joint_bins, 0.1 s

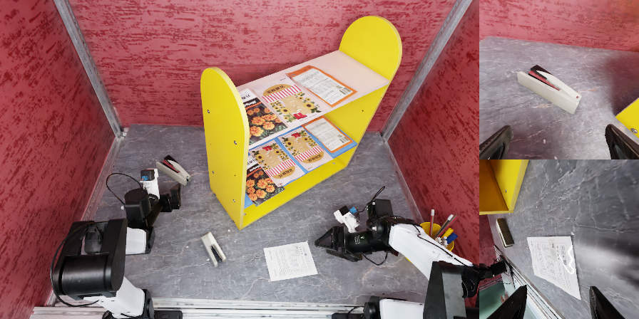R joints -5 73 32 -42 -47 4, 203 -205 63, 15 70 -69, -6 -69 -72, 59. L joints 5 90 20 50 12 -5, 388 305 94, 94 -13 -32, -8 -99 15, 88. Camera -133 64 871, 64 -1 -77, 1 -100 2

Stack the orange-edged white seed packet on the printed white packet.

127 129 128 129 128 128 174 128 128 128 128 128 128 255
